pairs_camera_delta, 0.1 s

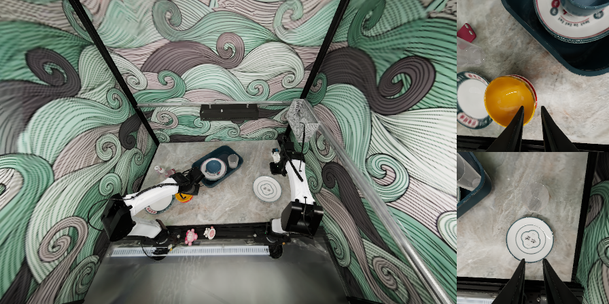R 276 115 804, -3 37 93, 100 -8 6, 27. L -225 234 833, -11 36 93, 98 17 5, 28. Camera 894, -1 -65 -76

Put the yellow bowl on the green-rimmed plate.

R: position x=+0 y=+0 z=+0 rotation rx=+0.1 ry=+0.0 rz=+0.0 grip=+1 | L: position x=-6 y=+1 z=-2 rotation rx=+0.0 ry=-1.8 rz=+0.3 grip=+1
